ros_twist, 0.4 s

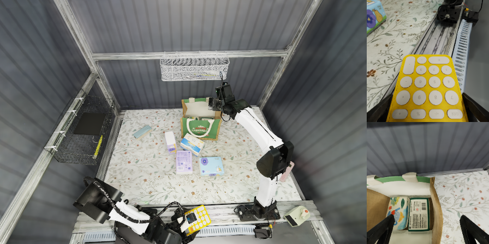R 513 -160 294, 78 -8 -62, -12 -99 -2, 90. L -25 31 49, 29 -79 -54, -93 -36 2, 87. Camera -101 66 903, 62 -1 -78, -4 -100 -1

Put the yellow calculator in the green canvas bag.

right_twist: {linear: {x: -0.072, y: -0.110, z: 0.004}, angular: {x: 0.00, y: -0.02, z: -0.17}}
right_gripper: {position: 0.090}
left_twist: {linear: {x: 0.123, y: -0.009, z: 0.077}, angular: {x: 0.00, y: 0.00, z: 0.26}}
left_gripper: {position: 0.046}
